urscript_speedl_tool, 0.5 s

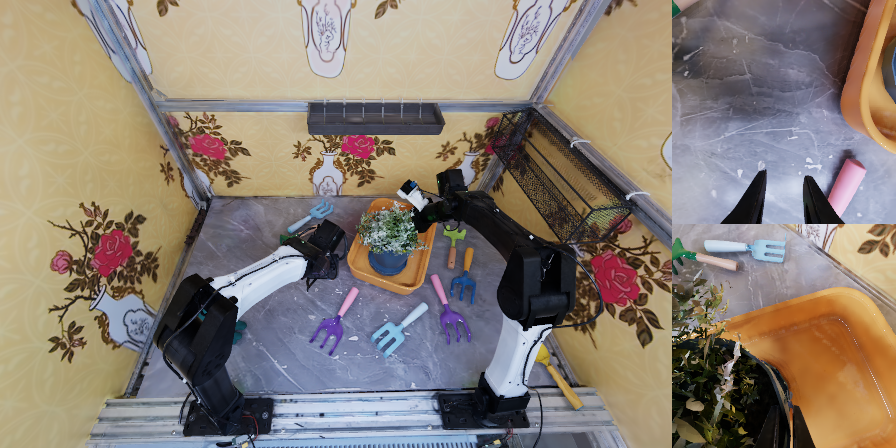R 222 639 554, -54 74 40, 64 5 77, 8. L -32 695 407, 10 91 41, 99 -7 -7, 24. Camera 796, 0 77 64, 100 0 0

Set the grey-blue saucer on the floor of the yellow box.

speedl(in_tool([-0.017, 0.003, 0.018, 0.00, 0.00, 0.00]), a=5) # right
rq_move(255) # right
speedl(in_tool([0.001, 0.000, 0.000, 0.00, 0.00, 0.00]), a=5) # left
rq_move(184) # left
